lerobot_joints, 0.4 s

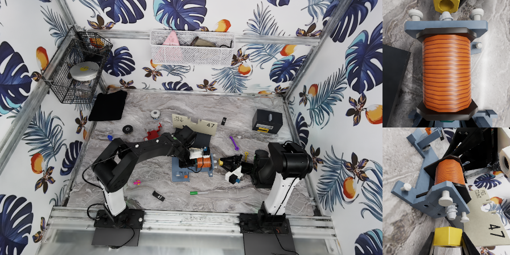R joints 2 112 15 65 -66 -94, 265 -142 44, 32 93 -21, 48 3 88, 30. L joints -43 104 65 -31 17 39, 256 2 54, 4 -44 -90, -100 -10 0, 26. Camera -144 17 936, 56 0 -83, 3 -100 2
{"right_j1.pos": 1.9, "right_j2.pos": 112.1, "right_j3.pos": 15.3, "right_j4.pos": 64.6, "right_j5.pos": -66.2, "right_j6.pos": -94.3, "right_grip.pos": 32, "left_j1.pos": -42.9, "left_j2.pos": 104.2, "left_j3.pos": 64.8, "left_j4.pos": -30.5, "left_j5.pos": 17.1, "left_j6.pos": 38.8, "left_grip.pos": 28}

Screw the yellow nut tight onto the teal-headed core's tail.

{"right_j1.pos": 1.9, "right_j2.pos": 111.3, "right_j3.pos": 15.3, "right_j4.pos": 65.6, "right_j5.pos": -65.8, "right_j6.pos": -93.8, "right_grip.pos": 17, "left_j1.pos": -42.9, "left_j2.pos": 104.2, "left_j3.pos": 64.8, "left_j4.pos": -30.5, "left_j5.pos": 17.1, "left_j6.pos": 38.8, "left_grip.pos": 13}
